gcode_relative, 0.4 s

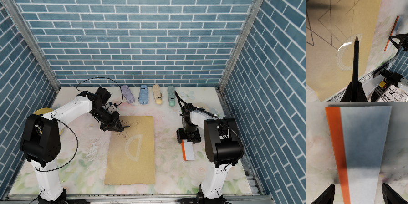R 307 -272 19, -1 0 -100, 1 -100 0, 72. L 324 71 123, -14 -61 -78, 8 -79 60, 6. Camera -140 -72 862, 66 -2 -75, -2 -100 1

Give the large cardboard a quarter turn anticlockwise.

T1 G91 G1 X2.8 Y2.6 Z41.4 A1.8 B-1.7 C2.2 S73.6
T2 G91 G1 X0.0 Y0.0 Z0.0 A0.0 B0.0 C0.0 S0.0
